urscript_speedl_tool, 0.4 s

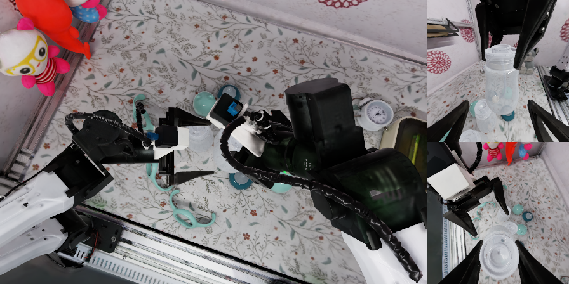R 45 457 107, -55 78 30, 50 1 87, 52. L -10 515 111, 99 14 4, 3 4 -100, 94. Camera 762, 1 97 23, 100 -1 0

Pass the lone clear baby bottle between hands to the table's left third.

speedl(in_tool([0.000, 0.000, 0.000, 0.00, 0.00, 0.00]), a=5) # right
rq_move(224) # right
speedl(in_tool([-0.005, 0.005, 0.092, -0.19, -0.07, -0.05]), a=5) # left
rq_move(0) # left
